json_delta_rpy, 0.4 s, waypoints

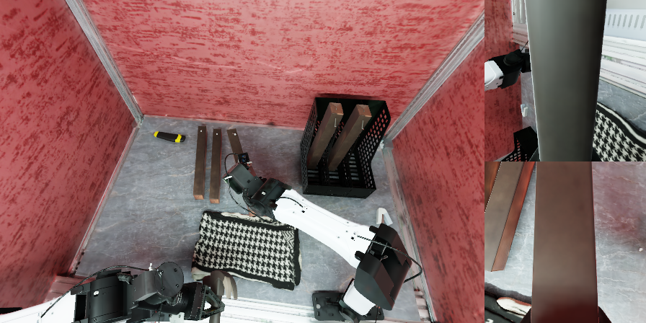R 331 -9 159, 56 10 -82, 24 -97 5, 35. L 2 71 214, -15 -76 -63, -1 63 -77, 28. Camera 6 5 853, 52 0 -85, -1 -100 -1

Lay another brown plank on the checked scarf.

{"right": {"position": {"x": -24.8, "y": -7.6, "z": 36.5}, "rotation": {"roll": 2.8, "pitch": -3.9, "yaw": 26.5}, "grip": 0.00}, "left": {"position": {"x": -0.2, "y": -0.2, "z": 0.0}, "rotation": {"roll": -0.1, "pitch": 0.0, "yaw": 0.0}, "grip": 0.00}}
